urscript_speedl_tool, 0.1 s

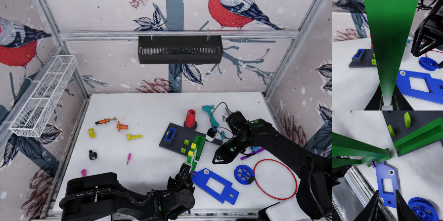R 212 752 365, -46 88 -7, 64 39 66, 34. L 83 759 314, 39 29 87, 91 -1 -41, 16. Camera 876, 0 76 65, 100 0 0

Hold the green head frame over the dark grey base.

speedl(in_tool([0.000, 0.000, 0.000, 0.00, 0.00, 0.00]), a=5) # right
rq_move(162) # right
speedl(in_tool([-0.011, 0.006, 0.029, -0.01, 0.00, 0.03]), a=5) # left
rq_move(255) # left
